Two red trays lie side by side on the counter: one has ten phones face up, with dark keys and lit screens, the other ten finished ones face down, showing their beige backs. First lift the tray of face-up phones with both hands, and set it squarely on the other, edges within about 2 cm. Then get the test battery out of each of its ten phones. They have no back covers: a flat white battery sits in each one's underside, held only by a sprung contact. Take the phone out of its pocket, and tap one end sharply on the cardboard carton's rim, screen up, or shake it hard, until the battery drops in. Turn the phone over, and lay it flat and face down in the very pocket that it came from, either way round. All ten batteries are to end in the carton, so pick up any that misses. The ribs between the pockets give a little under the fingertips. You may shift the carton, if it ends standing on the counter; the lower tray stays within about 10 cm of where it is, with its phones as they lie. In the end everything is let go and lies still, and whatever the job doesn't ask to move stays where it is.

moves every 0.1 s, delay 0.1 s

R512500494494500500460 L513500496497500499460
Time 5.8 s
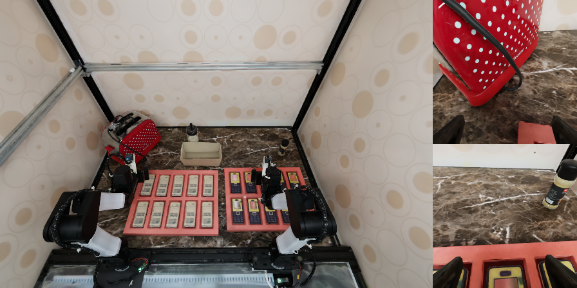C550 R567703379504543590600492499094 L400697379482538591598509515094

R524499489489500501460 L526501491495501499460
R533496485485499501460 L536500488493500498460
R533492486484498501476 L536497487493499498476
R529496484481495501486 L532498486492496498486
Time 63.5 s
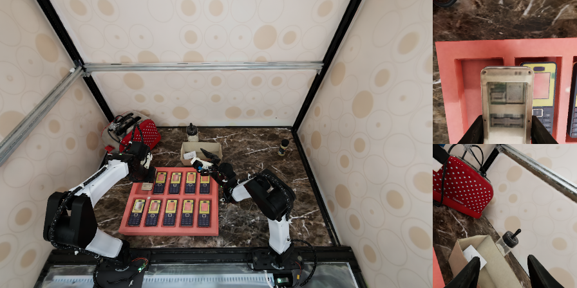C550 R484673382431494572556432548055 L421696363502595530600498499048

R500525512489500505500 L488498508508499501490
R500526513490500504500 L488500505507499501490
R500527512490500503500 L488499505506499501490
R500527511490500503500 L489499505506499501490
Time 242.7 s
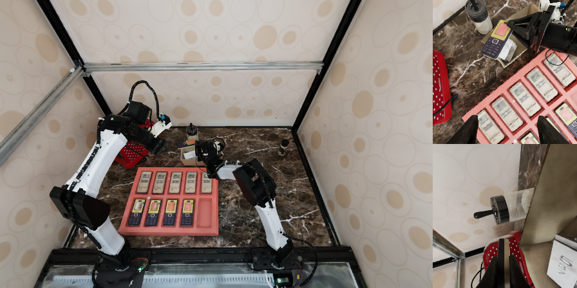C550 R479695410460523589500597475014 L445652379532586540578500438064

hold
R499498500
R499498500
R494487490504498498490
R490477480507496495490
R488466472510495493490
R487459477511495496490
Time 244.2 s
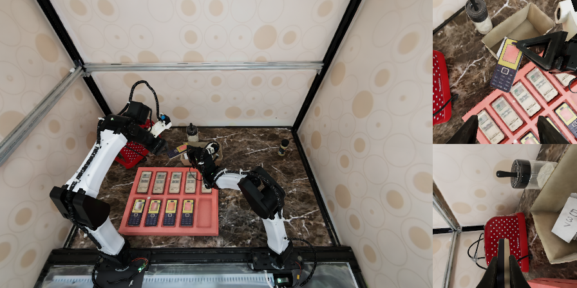C550 R471683392452517586518598491014 L445652379532586540578500438064

R485464468524489489490
R486465469525489488490
R485467466526487488490
R482465462527486488490
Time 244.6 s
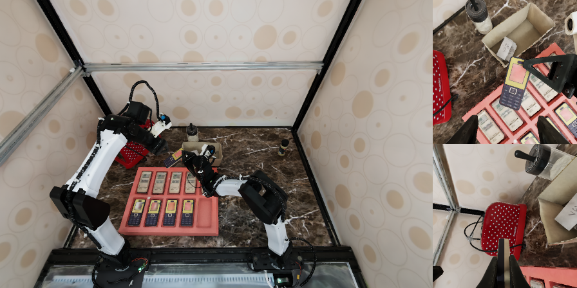C550 R468681383445512583533594509014 L445652379532586540578500438064

R480464459527485489490
R480463458527485489490
R480464458527485489490
R481465458527485489490
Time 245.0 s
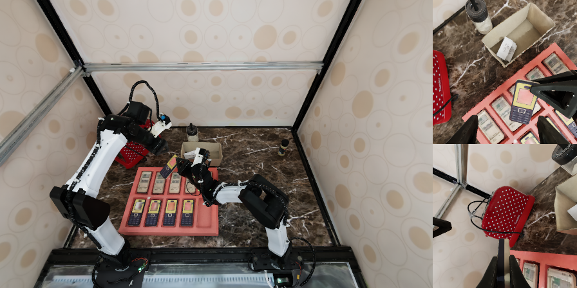C550 R463678373435505576544584532014 L445652379532586540578500438064

R481467458526485489490
R481468457526485488490
R487471469538489477490
R493473481550492466490
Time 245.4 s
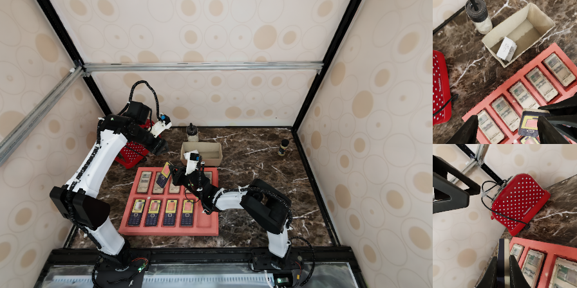C550 R458674363425502567550567554014 L445652379532586540578500438064

R498477491560495458490
R500479493565497453490
R500479494568497451490
R501479494569497450490
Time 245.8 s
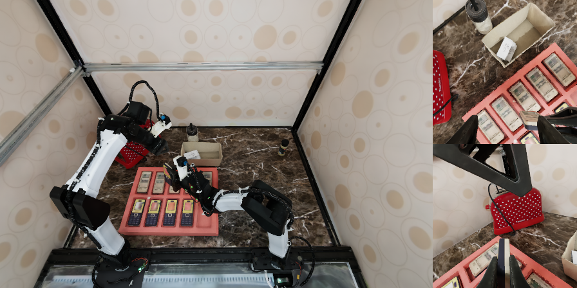C550 R456670361422502562562508578014 L445652379532586540578500438064

R501479494570497450490 L508501494
R501479495570497449490 L516502487
R500478494567497452490 L520502484
R500478494560497458490 L521496483
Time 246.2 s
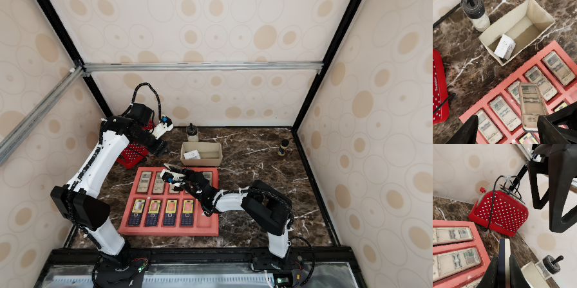C550 R455668360420505560542433561014 L447655377531587538578499437064

R500478495552497465490 L516492487503497498500
R500478495537497477490 L508492493503497498500
R500478495531497482490 L507494495502497498500
R500478494527497485490 L507496495502497499500
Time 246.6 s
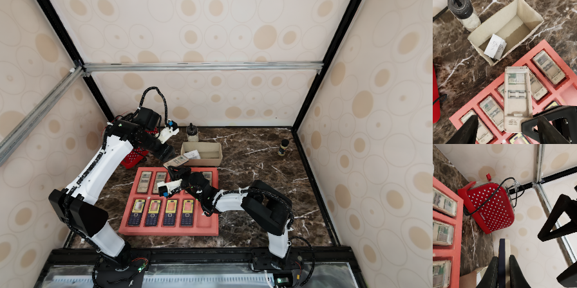C550 R453668358421508560509403525014 L452655373532587538578500437064

R500478494526497487490 L509496493502498499500
R500478494525498487490 L509495493
R500478495524498488490 L507493494502498498500
R500478495524498488490 L507494494502498499500
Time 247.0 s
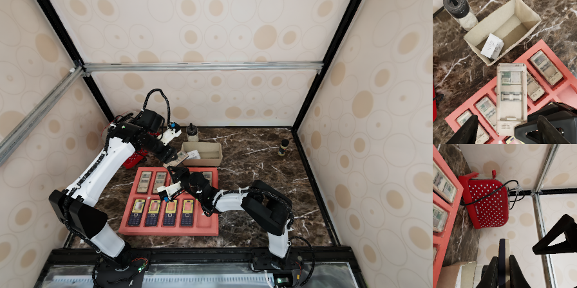C550 R453668357421509561491400504014 L454655372531587538578499437064

R500478495520498492490 L506494495502498499500
R500478495515498496490 L504495496
R500478495510498500490 L501494498502498499500
R500478495507498502490 L500494498502498499500
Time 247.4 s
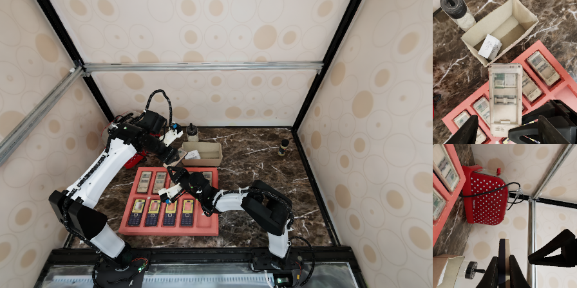C550 R452668356422510561479403489014 L456656371531587538578500437064

R500478495506498504490 L501494498
R500478495505498504490 L501493498
R500480495504498505490 L501494498
R500485496502498504490 L501496499
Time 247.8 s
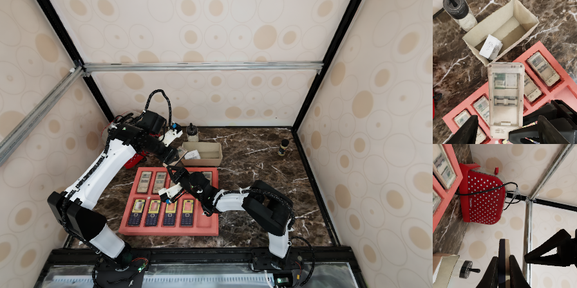C550 R452666356421507561480403485014 L456655370531586540579500438064

R500493497 L500499500
R499500498
R499504499
R500504500
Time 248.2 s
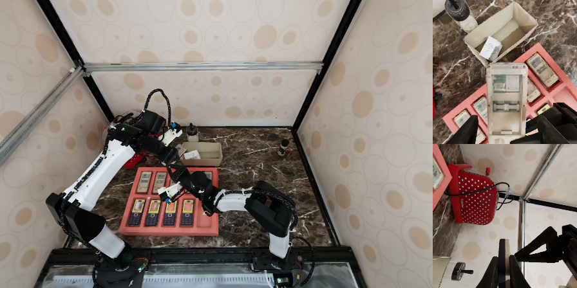C550 R453662355420503560483403483014 L456654370532586540579500439064

R500504500
R500503500
R500502500
R500502500
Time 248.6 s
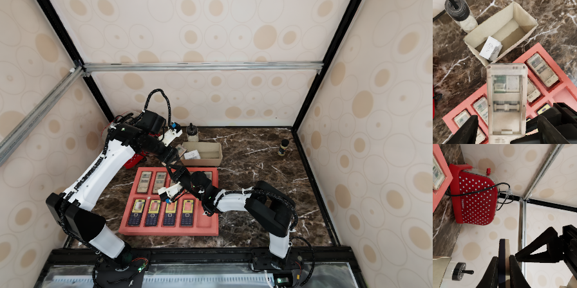C550 R453662355420503560483403483014 L456654370532586540579500439064

R500502500
R500502500
R500502500
R499502500 L501512502499500502500
L503523504498499503500
L503521504498499503500
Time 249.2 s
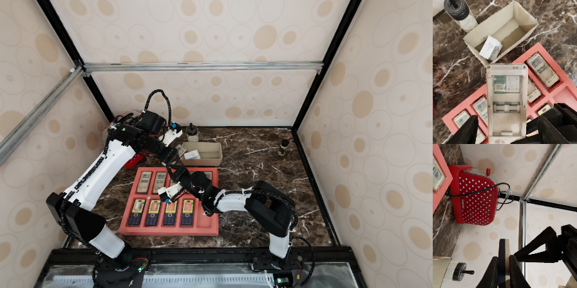C550 R453662355420503560483403483014 L456656370531586540579500439064

R500502501 L503511504
R500502501 L503503505
R500502501 L503503504
L502504503
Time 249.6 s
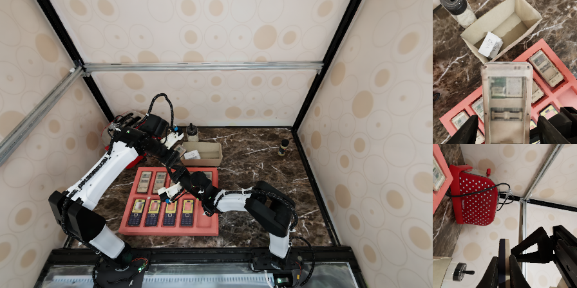C550 R452662355420503560483403483014 L456659370529587540579501439064

L502504503
L502504502499500500473
L502504502499500500473
L501502501499500500486
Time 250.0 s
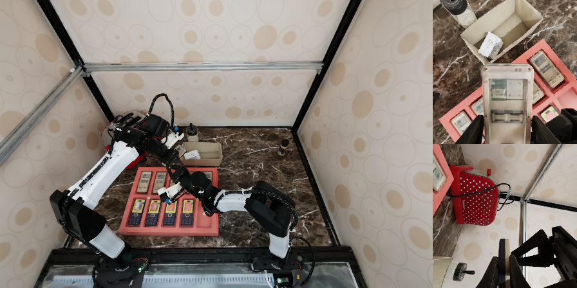C550 R452663355420504560483403484014 L457659371529587539579501439050

L501501501500500500490
L501501501500500500490
L501501501500500500490
R500500500501501500515
R500500500501500500515
R500500500501500500513
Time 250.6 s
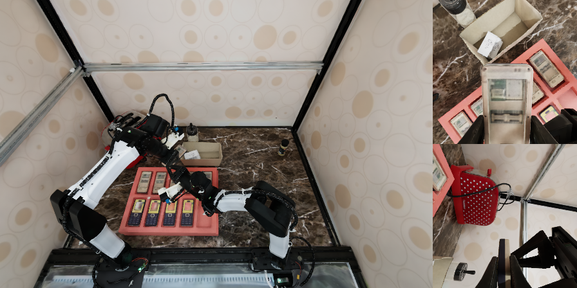C550 R453663355420504560483403484021 L457660371529588539579500439048

L499497500
L499496498
L499496498
R510500491500500500528 L498496498
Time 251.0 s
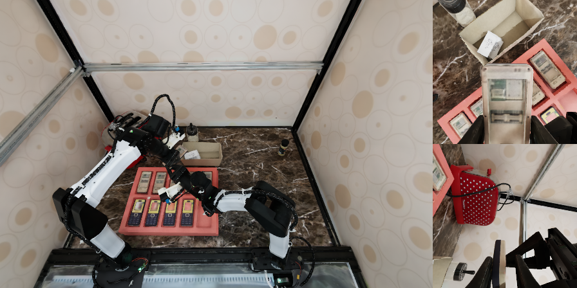C550 R453663355420504560483403483027 L457661371529588539580501439048

R521501483500500500528 L498496498
R530499480500500501514 L498497497
R534489482500501504500 L498497497
R531486494495502511500 L498497497
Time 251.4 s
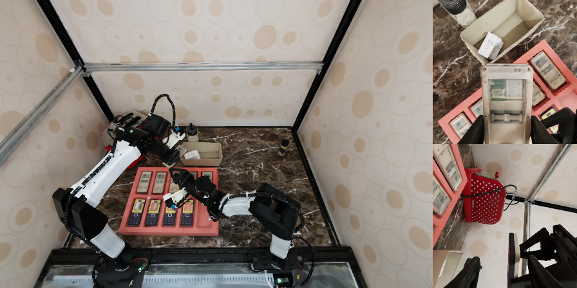C550 R458667350420507559480403485055 L457660372529587539580501440048

R529491505489503515500 L498497498
R528498513483503519500 L499499498
R530502517480503520500
R529500516480502522500
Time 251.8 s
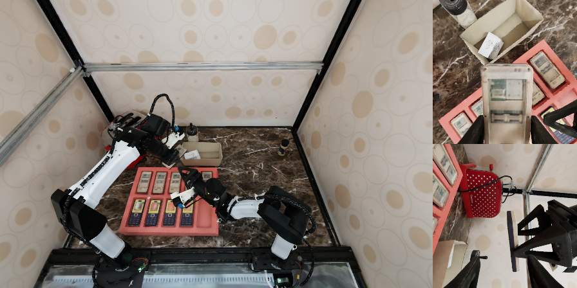C550 R468666352422504562491401494055 L457660371529587540580501440048

R528497514480501523500
R527497515480501524500
R526499517480501524500
R519502520480501524500
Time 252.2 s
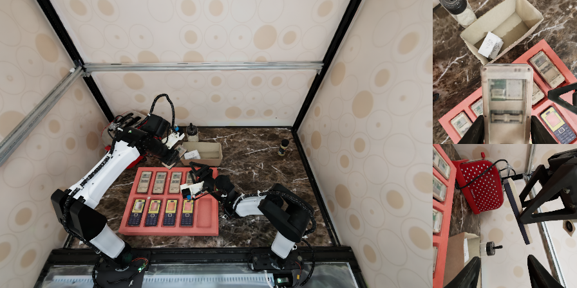C550 R477667359425501566510401513055 L457660371529587539580501440048

R511508522479500523500
R504517525478500522500
R501521529477500521500
R500516532478501523500
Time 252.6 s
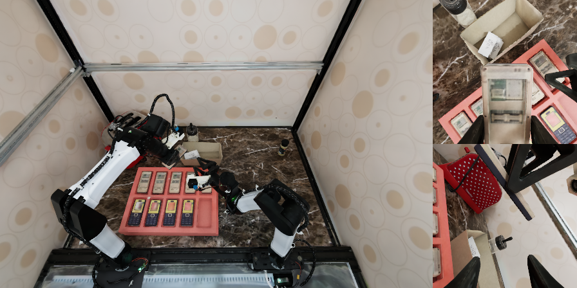C550 R483671367427499568530410531055 L457660371529587539580501440048

R501513534479501524500
R501514533480501524500 L507508491498496500490
R501516533479501523500 L513516483497491500490
R501517533479501522500 L519522476497486500490
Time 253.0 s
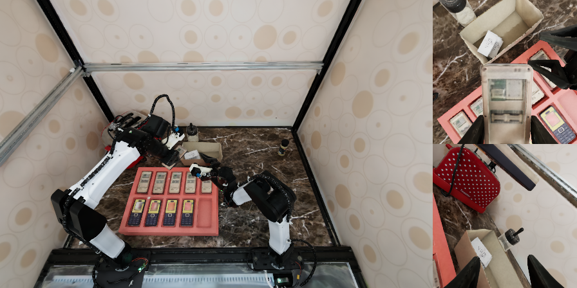C550 R484677379430498571548425546055 L457661369528588538580501440048

R501517533479502522500 L522522477498483500490
R500512522469500535500 L520520482499480499490
R500508511459499547500 L519519485500478498490
R499504503451498558500 L518520485500477498490
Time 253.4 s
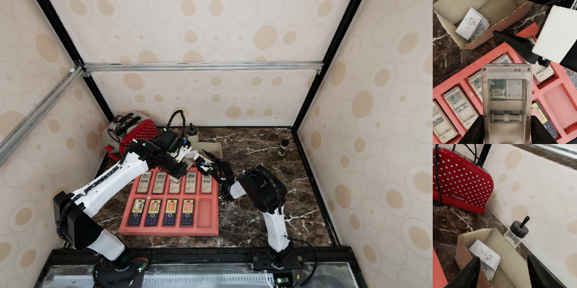C550 R485682388432497574565451558055 L465670359523591535586498448048

R499502503447498563500 L519520483500477498490
R499502503445497565500 L519520483500477499490
R499502503444497566500 L519520483500477499490
R499502503443498567500 L518522483499476499490
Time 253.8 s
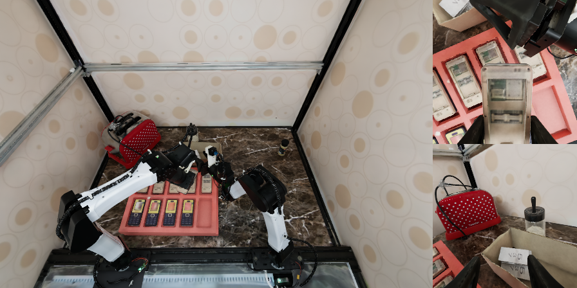C550 R486685389434495575572524565055 L471677350517592535593497463048

R500502503443498567500 L518526483499476500490
R500502503443498567500 L517530482497475501490
R500502503443498567500 L517533482497475502490
R500502503459498548500 L515532482497477502490
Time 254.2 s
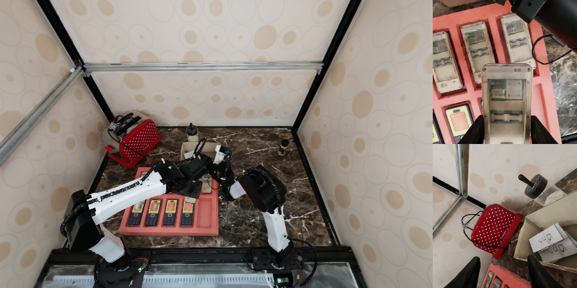C550 R485689388437495577533588533055 L478682342512593535598495480048

R500502503474499530500 L514530482498479502490
R500502503486499515500 L513528483499484502490
R500502503492500508500 L512526486501488503490
R500502503496500504500 L510525488501492503490
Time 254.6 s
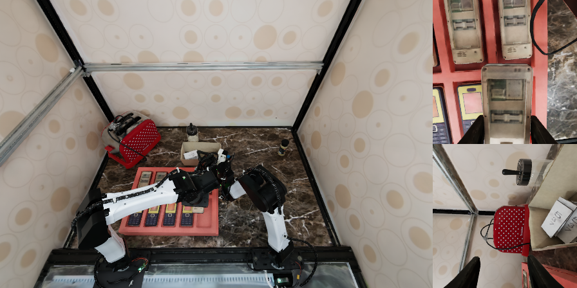C550 R484690387438496578504600508055 L483689334507594533600494495048

R500502503497500502500 L505520494502494503490
R500502503 L503518496502495503490
R500503503 L502516497502496504490
R500505502 L503516496502497504490
